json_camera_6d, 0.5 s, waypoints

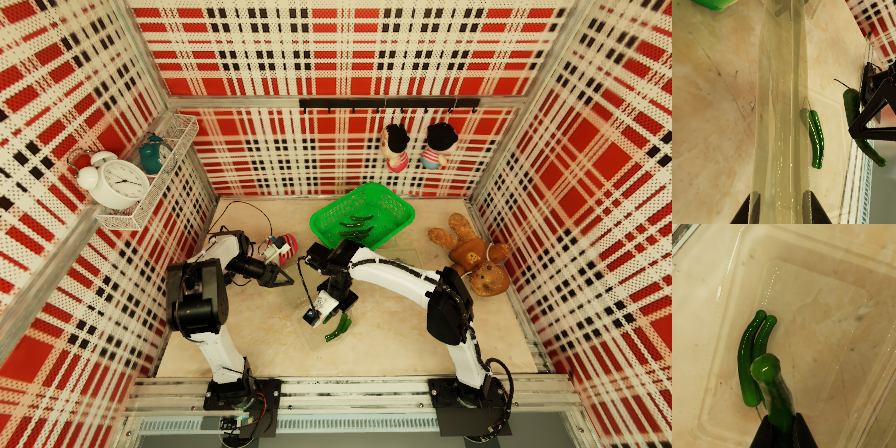R -7 254 797, -13 77 63, -74 -49 45, 12. L -147 175 843, 84 39 37, 38 5 -92, 27. Camera 880, 1 -64 -77
{"right": {"position": [-0.007, 0.254, 0.797], "rotation": [-0.658, 0.406, -0.634, -0.742, -0.494, 0.453], "gripper": 0.012}, "left": {"position": [-0.147, 0.175, 0.843], "rotation": [0.383, -0.918, 0.103, 0.377, 0.053, -0.925], "gripper": 0.027}}

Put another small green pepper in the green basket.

{"right": {"position": [-0.005, 0.234, 0.786], "rotation": [-0.674, 0.392, -0.626, -0.719, -0.543, 0.433], "gripper": 0.011}, "left": {"position": [-0.147, 0.175, 0.843], "rotation": [0.383, -0.918, 0.103, 0.376, 0.054, -0.925], "gripper": 0.026}}
